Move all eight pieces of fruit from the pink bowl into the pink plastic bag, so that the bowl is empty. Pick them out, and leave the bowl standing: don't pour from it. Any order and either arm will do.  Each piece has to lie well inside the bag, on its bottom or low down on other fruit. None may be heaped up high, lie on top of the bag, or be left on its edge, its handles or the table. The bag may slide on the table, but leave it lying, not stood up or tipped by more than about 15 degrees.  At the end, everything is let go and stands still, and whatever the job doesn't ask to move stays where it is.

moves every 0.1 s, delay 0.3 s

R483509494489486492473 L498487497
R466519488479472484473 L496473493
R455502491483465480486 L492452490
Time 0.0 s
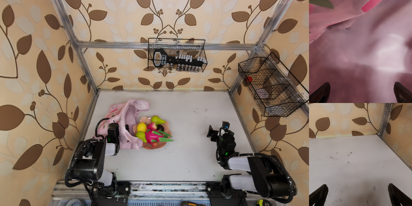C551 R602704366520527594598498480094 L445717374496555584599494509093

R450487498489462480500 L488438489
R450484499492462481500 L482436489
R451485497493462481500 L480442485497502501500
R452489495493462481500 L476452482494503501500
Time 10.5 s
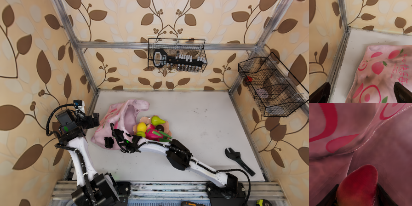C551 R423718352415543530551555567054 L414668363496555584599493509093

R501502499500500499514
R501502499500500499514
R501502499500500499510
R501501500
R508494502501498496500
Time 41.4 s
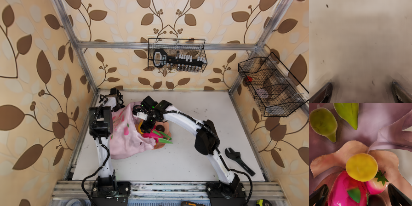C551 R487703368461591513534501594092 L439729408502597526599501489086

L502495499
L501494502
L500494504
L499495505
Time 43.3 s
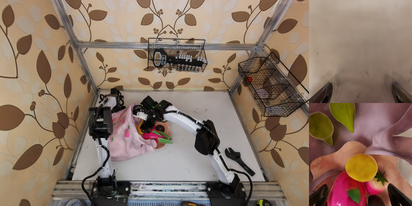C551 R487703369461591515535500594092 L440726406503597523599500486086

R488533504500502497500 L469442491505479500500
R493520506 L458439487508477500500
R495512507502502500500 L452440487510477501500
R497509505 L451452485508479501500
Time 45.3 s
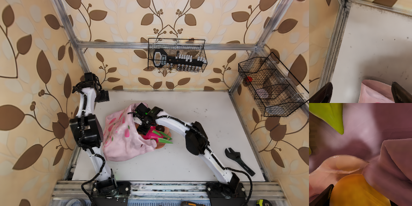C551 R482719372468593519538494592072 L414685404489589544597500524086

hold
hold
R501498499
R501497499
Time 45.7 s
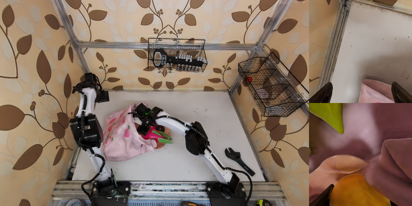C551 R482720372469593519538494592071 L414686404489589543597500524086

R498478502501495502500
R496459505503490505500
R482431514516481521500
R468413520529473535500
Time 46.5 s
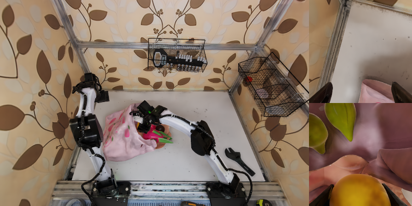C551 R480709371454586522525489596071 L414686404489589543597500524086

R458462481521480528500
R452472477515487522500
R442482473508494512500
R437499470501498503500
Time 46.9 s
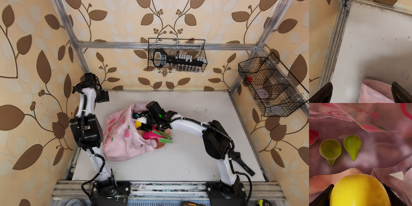C551 R477698369429566525511475596071 L414686404489589543597500524086

R431512478
R431521487498503497500
R438531496499502497500
R443537502500501499500
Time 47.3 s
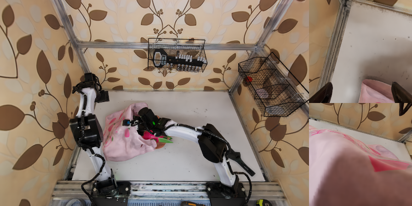C551 R459694357418554521503467595071 L414686404489589543597500524086

R454537507501501502500
R461536510502500505500
R476535510501500504500
R485532508501500503500
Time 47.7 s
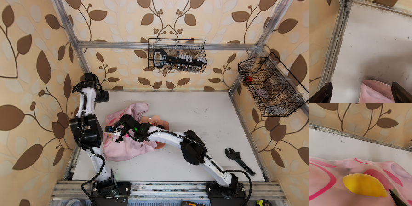C551 R437702353419555520501467595071 L414686404489589544597500524086

R491517506
R491502506502500505500
R490492506503500506500
R490491506503500506500
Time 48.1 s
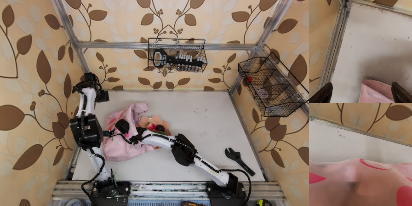C551 R432716354420557519500468595071 L414685404489589544597500524086

R491492506502500506500
R492495505502500505500
R494498504502500504500
R496501503
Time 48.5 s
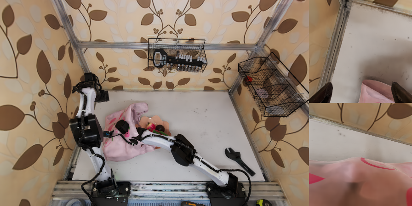C551 R432716354419556519500468595071 L414685404489589544597500524086

R498501502
R499499502
R500498501
hold
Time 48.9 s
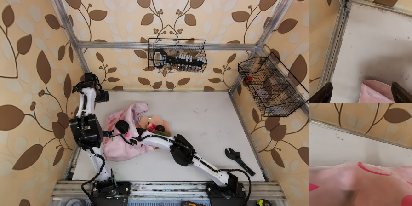C551 R430716355418553520502467594071 L414685404489589544597500524086

hold
R500499500500500500517
R500499499500500500517
R500499500500500500511
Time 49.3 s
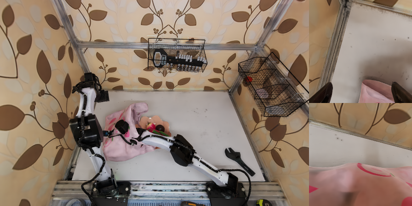C551 R429716355417552520502466594071 L414685404489589544597500524086

hold
R511491502497505501500
R521484503495510503500
R543481503490517499500
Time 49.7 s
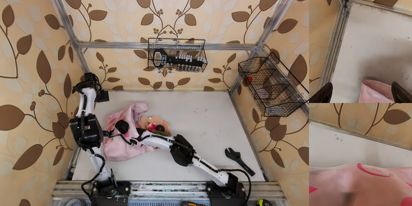C551 R429716355417552520502466594087 L414685404489589544597500524086

R560477504486521496500
R569471508484525496500
R573465513484528497500
R575465515483531496500
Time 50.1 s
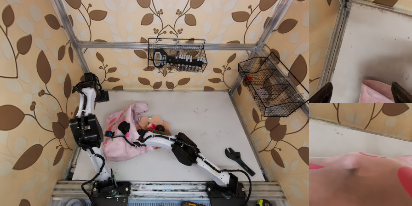C551 R437717354421556523509472596087 L414685404489589544597500524086

R578472512481532494500
R580481505479533492495
R582488500477534490495
R580493493477535490492
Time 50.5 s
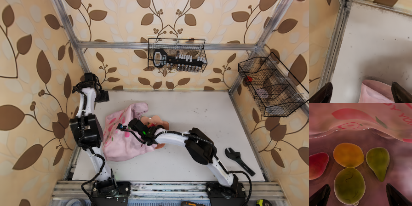C551 R458709356431564533532487594087 L414686404489589544597500524086

R578495489477535489492
R574498480477535489492
R571500475477536489492
R566505465478535490492
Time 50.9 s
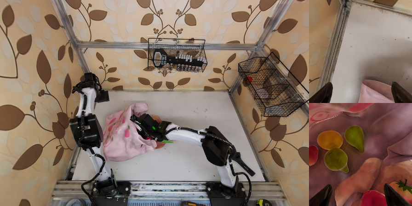C551 R478703358445574539559502580079 L414686404489589544597500524086

R562508458479534490492
R551511456482528492492
R539512455486522493492
R529511463491513494492
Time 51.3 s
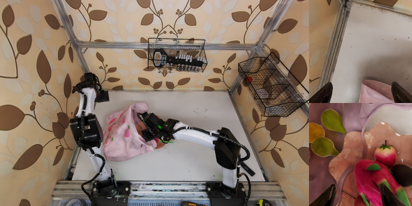C551 R494701353462585537582513555067 L414686404489589544597500524086

R524509471495506494494
R521504482497503494500
R519501490499502495500
R517499493500502495500
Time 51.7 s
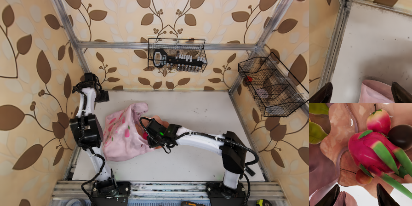C551 R500703342470590532591516538057 L414686404489589544597500524086

R517499494500501495500
R517499494500501495500
R517499494500501495500
R515499494500501496500
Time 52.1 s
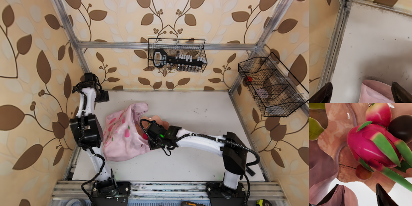C551 R501704339471591531592517536054 L414686404489589544597500524086

R511501496500500497500
R506503498
R502503499
hold
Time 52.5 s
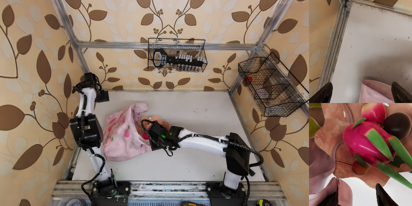C551 R504703338473591531592515535054 L414686404489589544597500524086

hold
hold
hold
hold
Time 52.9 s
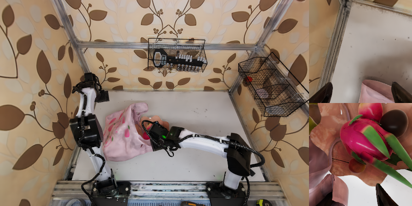C551 R505704337475592531593513535054 L414686404489589544597500524086

R487509505497498504500
R475518509494495509500
R475528514496497507500
R480536517498499504500
R486533515
R488529512499499502500
R494525508498499500500
R499523504497499498500
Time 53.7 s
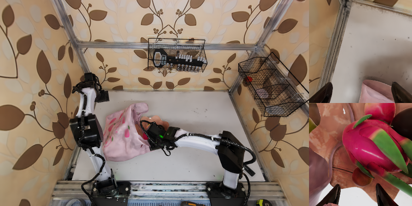C551 R501711340472591529592517536054 L414686404489589544597500524086

R500518502497499498500
R500513501497499499500
R500511501
R499510501
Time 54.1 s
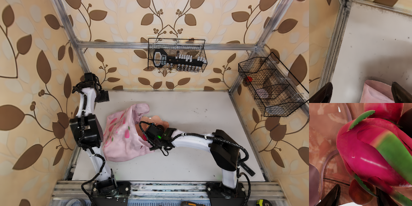C551 R499717342472592529592516536054 L414686404489589544597500524086

R499510501498499500495
R499510501498499500495
R499509501498499500492
R499506500498499500492
R500504499499499500492
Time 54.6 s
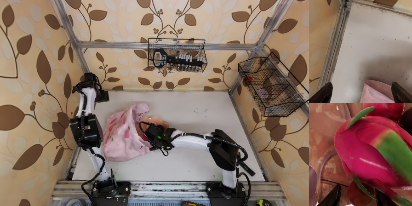C551 R499718342473592528592516536051 L414686404489589544597500524086

R500502498499499500492
R500501498499500499492
R501501498499500499492
R501501498499500499492
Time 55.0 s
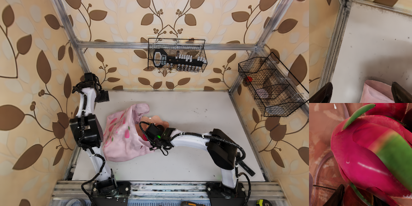C551 R499719343472592527592517536040 L414686404489589544597500524086

R501501498499500499495
R501500499500500499506
hold
hold
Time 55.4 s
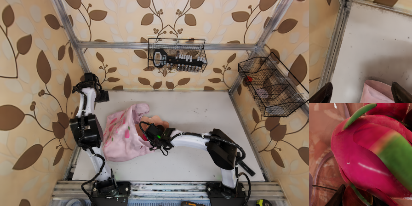C551 R499719343472592527592517536037 L414686404489589544597500524086

R511486495497497495500
R521472490495493491500
R512450497500480494500
R500431506506469500500
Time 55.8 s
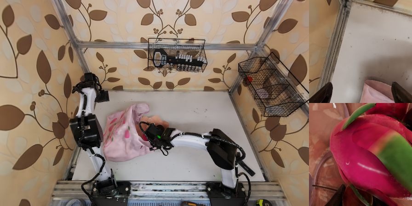C551 R500720343473593527592516536037 L414686404489589544597500524086

R483425515511463506500
R471427519514460510500
R462444515514460510500
R458460510514461508500
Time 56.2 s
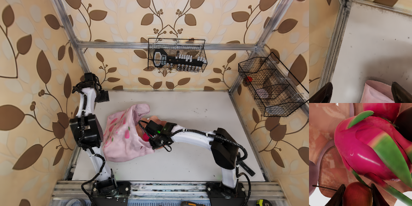C551 R502711342476595520585511551037 L414686404489589544597500524086

R453479505513461506500
R451491500513462504500
R449498495513462504500
R446498490513462506500
